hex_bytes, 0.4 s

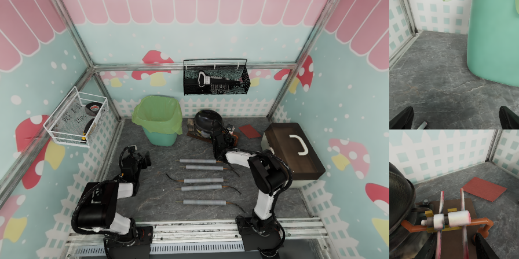R 219 785 591, 45 37 82, 88 -2 -47, 41. L -309 816 474, -12 34 93, 99 -4 15, 95. Camera 908, 1 77 63, 100 -2 0

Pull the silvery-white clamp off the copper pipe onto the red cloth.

8078017FC80580A813AF8800800800800800800000
